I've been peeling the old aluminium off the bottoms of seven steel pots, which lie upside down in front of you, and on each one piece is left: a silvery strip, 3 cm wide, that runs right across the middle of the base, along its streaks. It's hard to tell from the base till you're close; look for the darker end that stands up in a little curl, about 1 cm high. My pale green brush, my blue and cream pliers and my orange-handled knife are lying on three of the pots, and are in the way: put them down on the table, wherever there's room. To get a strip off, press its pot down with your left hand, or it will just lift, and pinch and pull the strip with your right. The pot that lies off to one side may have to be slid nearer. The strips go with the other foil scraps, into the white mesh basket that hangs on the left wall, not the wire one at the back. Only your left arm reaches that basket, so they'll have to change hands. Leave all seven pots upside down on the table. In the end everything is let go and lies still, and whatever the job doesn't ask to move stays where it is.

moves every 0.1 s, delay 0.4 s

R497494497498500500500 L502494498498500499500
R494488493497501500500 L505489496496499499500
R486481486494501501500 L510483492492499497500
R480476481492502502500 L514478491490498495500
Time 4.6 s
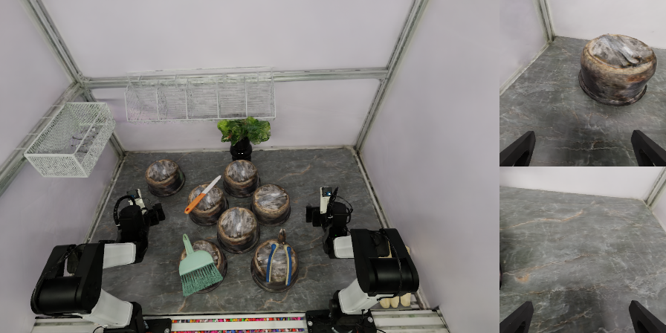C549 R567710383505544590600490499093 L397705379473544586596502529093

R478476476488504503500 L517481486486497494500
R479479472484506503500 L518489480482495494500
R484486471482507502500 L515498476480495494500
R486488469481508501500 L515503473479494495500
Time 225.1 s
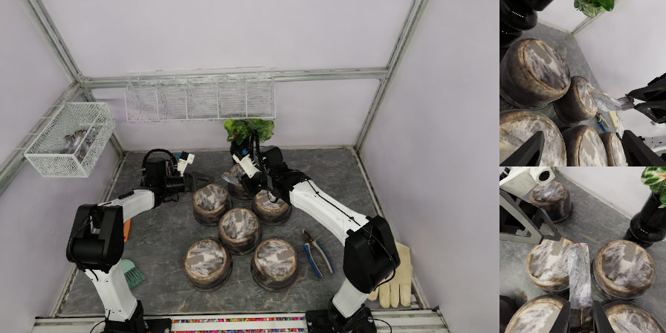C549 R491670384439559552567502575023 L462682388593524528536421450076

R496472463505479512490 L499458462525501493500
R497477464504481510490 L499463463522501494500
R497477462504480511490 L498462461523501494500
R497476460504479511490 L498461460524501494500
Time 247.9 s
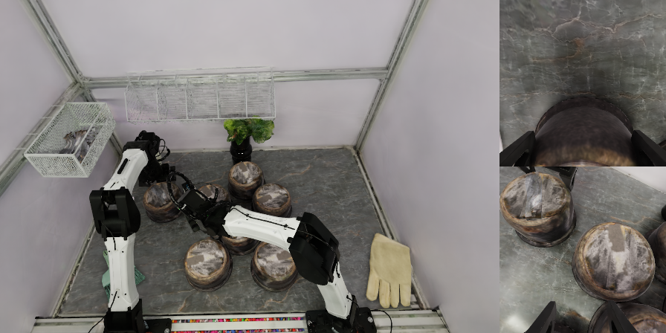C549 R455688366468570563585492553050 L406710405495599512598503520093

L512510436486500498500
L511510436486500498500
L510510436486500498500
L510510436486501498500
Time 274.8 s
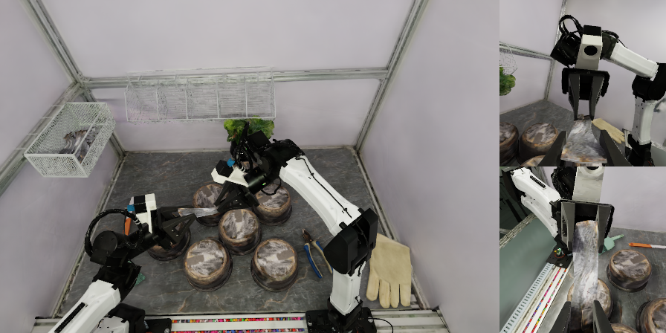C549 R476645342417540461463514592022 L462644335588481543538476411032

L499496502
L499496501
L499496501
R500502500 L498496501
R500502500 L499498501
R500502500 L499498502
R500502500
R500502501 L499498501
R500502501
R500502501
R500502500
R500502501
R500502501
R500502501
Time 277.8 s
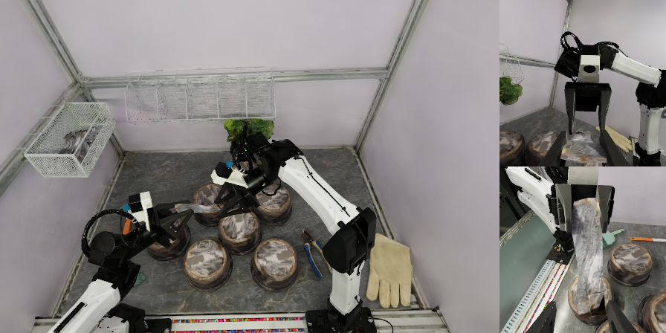C549 R476647343419543461465517592050 L461640336586477546541479412032

R513500504502508498500 L483495511494498504490
R515500507504509498500 L483496513493497504490
R516502509505510496500 L479500519490495504490
R519507510505511495500 L471498526489491504490
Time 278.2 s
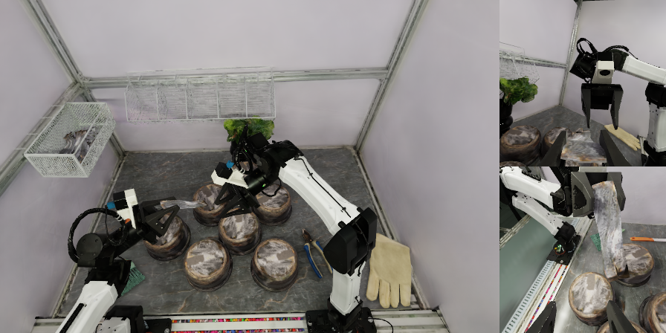C549 R477648342418542461465518592050 L450639339582479552549480415032

R515505510505510495500 L479501520491494503490
R515505510505510495500 L480502519491494503490
R516506510505510495500 L477502521491493503490
R519509511504512494500 L469496525491490503490
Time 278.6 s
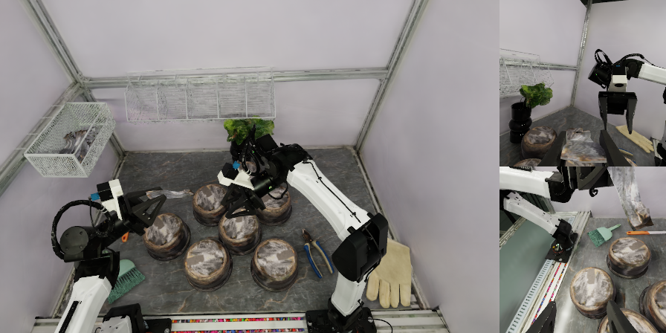C549 R481649343417545468474519595050 L440632345577482561559483421032

R516506510504510496500 L478500519492493502490
R515505510505510496500 L478502519492492502490
R516506510505510495500 L475503522491491503490
R519508511505512494500 L468496525492489504490
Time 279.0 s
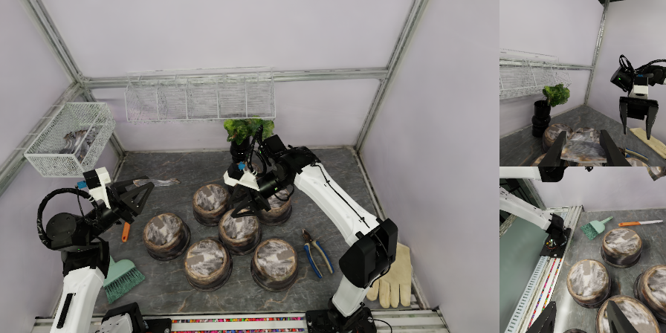C549 R485651344417548474481519596050 L433629350572486568566482427032

R515505510505510495500 L475499520493491502490
R516505510505510495500 L475503521492491501490
R516506511505510495500 L473503523491490501490
R520509512505512494500 L465497528492487502490
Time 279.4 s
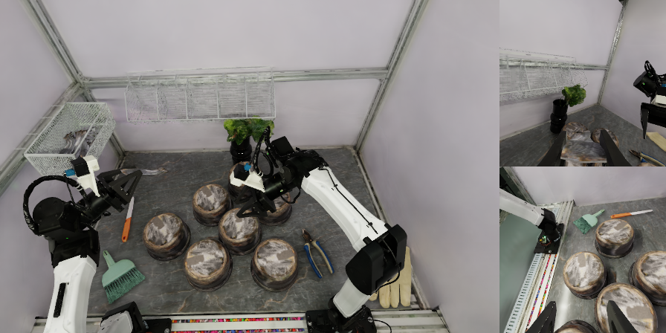C549 R490653346417553482490519598050 L423624358564491577575483436032

R516507511505510495500 L473500521493489502490
R516506510505510495500 L473502520493489502490
R517506511505511495500 L471502522492489502490
R520509512505512494500 L464497527492487502490
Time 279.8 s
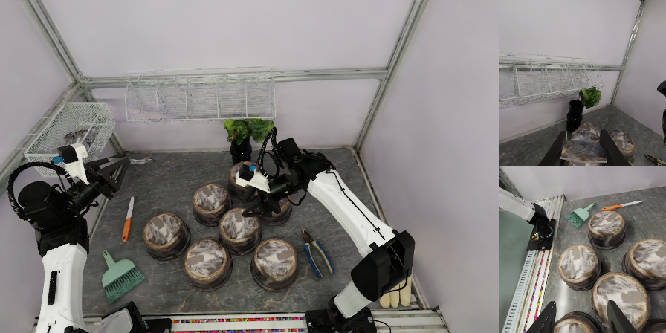C549 R494655348418557489499518598050 L414620365556495583582484444032

R517506511505510495500 L473502521492489501490
R516505511505510495500 L473504520492489501490
R517506512505511495500 L471503521492488501490
R521509512505512494500 L463498526493486502490
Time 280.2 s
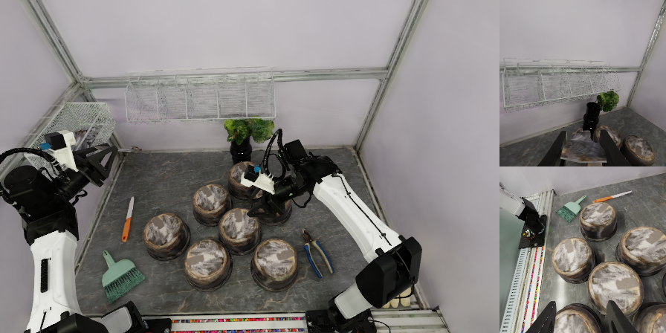C549 R498657349420560496508517598050 L405616371546499589588487454032

R517506511505510495500 L471503520493489501490
R517505511505511495500 L470507519492489501490
R518506512505511495500 L468507519492488502490
R521508513505513494500 L461502523493486503490
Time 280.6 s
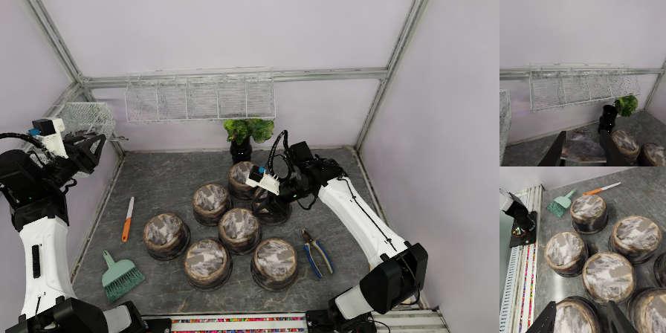C549 R502659351423564502516516597050 L396612377535502594593489465032

R517506512505510495500 L470506517493489501490
R517506512505510495500 L468509517492489501490
R518506512505511494500 L465510517492489501490
R522508513505513494500 L458506521493487502490
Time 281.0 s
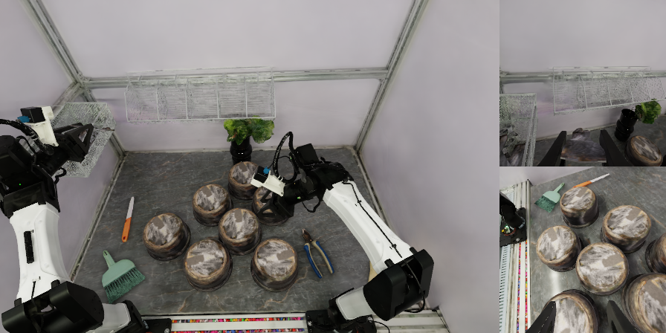C549 R507661352426567509524514596050 L386608384523505597597492477032

R518505511506511495500 L468511516493490501490
R518505512506511495500 L468513517492489501490
R519506513506511494500 L466512517492488501490
R522507514506513493500 L460508520493486503490
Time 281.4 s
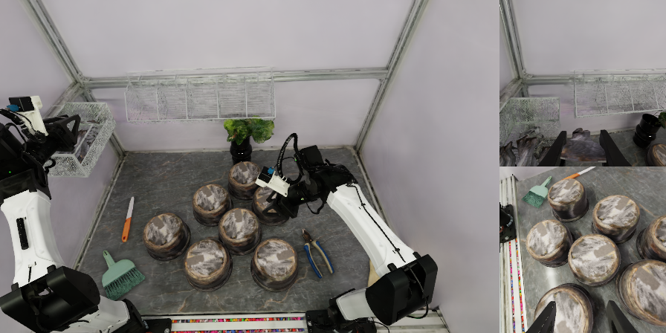C549 R511663354431570515532512594050 L376606389512508599599495489032

R525508514506514493500 L461523522488489501490
R526508515506515493500 L465538524483493500490
R524507514506514493500 L472544522481497498490
R524507515506514493500 L480552517479499497490
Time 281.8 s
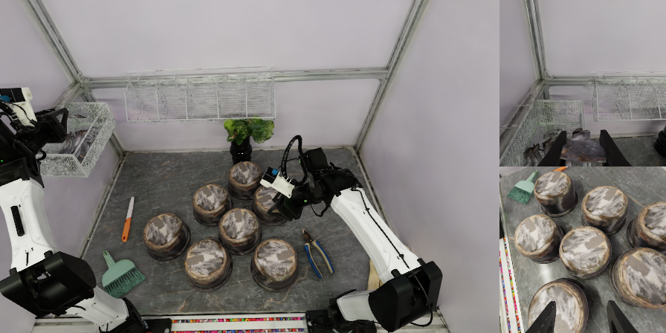C549 R515665355435573521540509591050 L366604394500510600600499500032

R523507515506513493500 L488554512479500497490
R522506514506513493500 L494551508481501497490
R519504513506511494500 L497543506484502497490
R514501511506508496500 L499538504486502497490
